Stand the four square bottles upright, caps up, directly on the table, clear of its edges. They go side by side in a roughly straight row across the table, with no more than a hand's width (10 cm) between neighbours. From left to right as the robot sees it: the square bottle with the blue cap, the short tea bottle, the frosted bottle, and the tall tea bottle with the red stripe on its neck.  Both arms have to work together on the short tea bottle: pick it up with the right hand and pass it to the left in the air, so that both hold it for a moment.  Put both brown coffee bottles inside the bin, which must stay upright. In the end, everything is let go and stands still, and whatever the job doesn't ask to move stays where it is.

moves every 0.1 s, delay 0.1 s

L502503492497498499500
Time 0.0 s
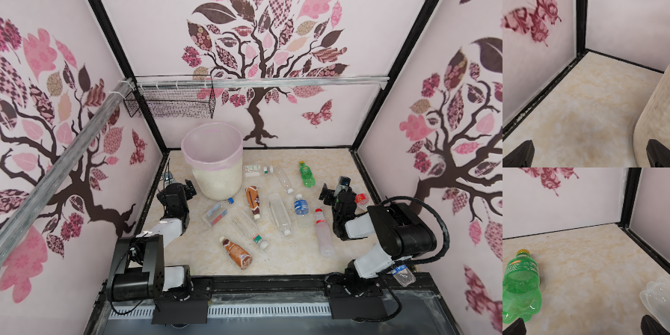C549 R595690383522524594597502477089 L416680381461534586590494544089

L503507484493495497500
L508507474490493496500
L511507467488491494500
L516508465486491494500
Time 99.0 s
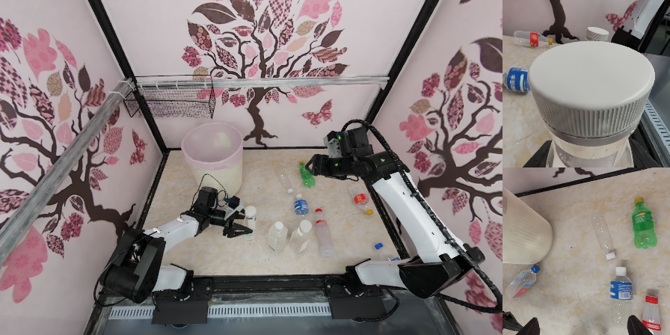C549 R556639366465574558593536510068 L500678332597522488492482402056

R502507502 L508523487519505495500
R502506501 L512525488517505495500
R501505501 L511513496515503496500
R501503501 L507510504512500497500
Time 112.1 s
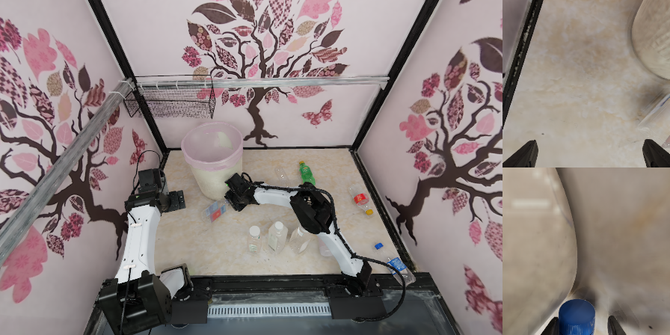C549 R472713379453581536558559444034 L420674354487586549597500526083

R499506501499499500490
R500506500499499499490
R501507498498499499490
R502507498499499499495
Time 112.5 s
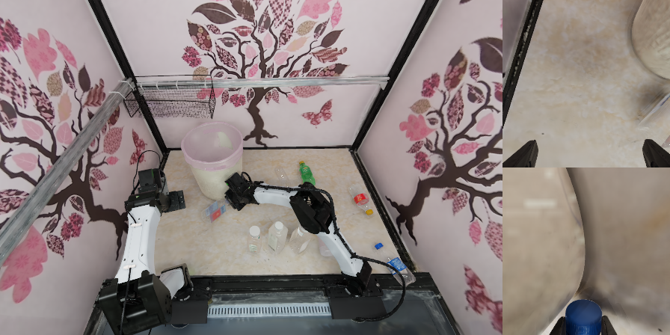C549 R471713380452580536558560445025 L420674354487586549597500526083

R502507498498500499495
R502507498499500499495
R502506498499500498505
R502506498
R502507498
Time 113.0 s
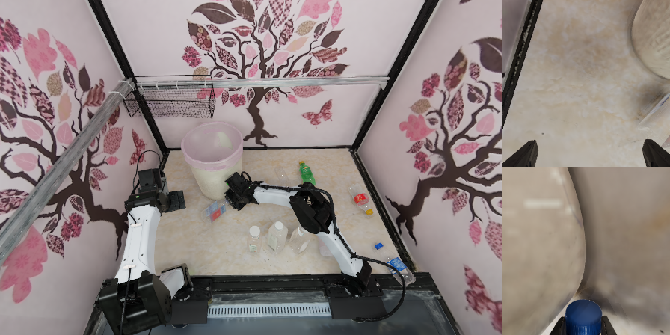C549 R471713380451580536558560445025 L420674354487586549597500526083

R503506497
R503507497
R503507497
R503506497
R503493492
R503481487500501499500
R505463479502502498500
R509446472505503496500
R509436465512502494500
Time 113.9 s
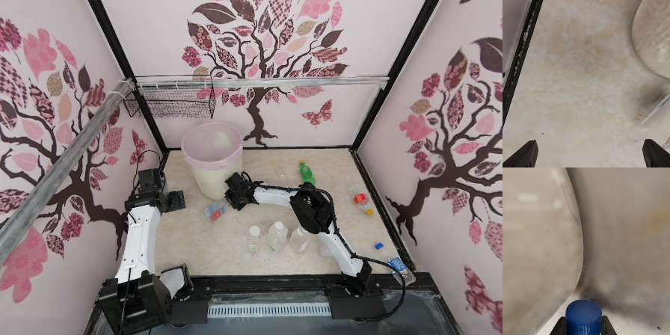C549 R473713377455582535561557444025 L420674354487586549597500526083

R504426466520501495500
R501426473526500495500
R501432479528499495500
R502440484529499494500
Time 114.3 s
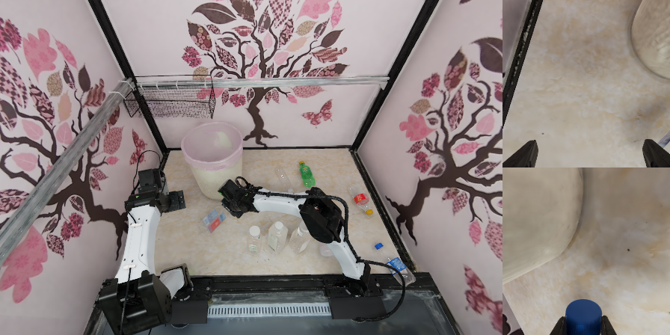C549 R472702365460581543568558455025 L420674354487586549597500526083

R503444487530499493500
R502443489531499494500
R500439489532498495500
R499436489532498497500
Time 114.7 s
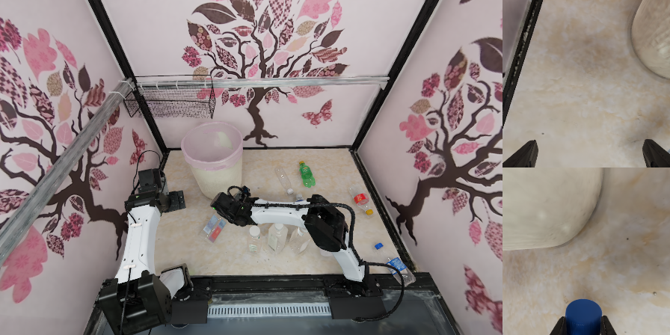C549 R472697358468575558579555473025 L420674354487586549597500526083

R498434490532498498500
R499434490532499498500
R500436489532499498500
R502437488531499498500
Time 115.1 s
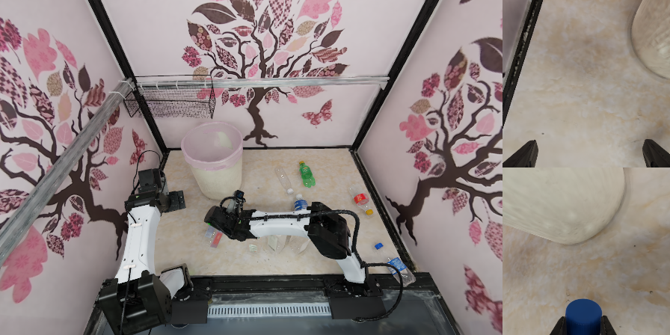C549 R471691352471563572587549493025 L420674354487586549597500526083

R503437487531499498500
R504436486531499498500
R506436485531500498500
R508437484530500498500
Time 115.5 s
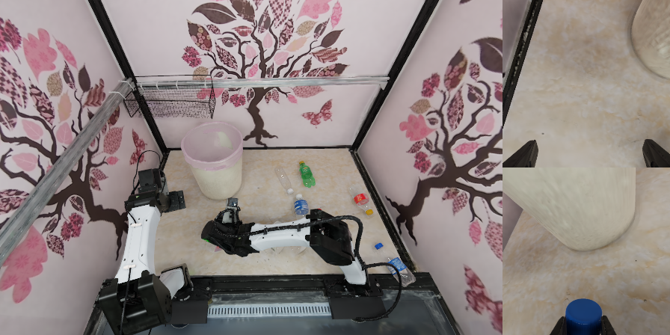C549 R470687346471549583593536511025 L420674354487586549597500526083

R510438483529500499500
R512439482528501498500
R513440480528501498500
R514443478526502499500
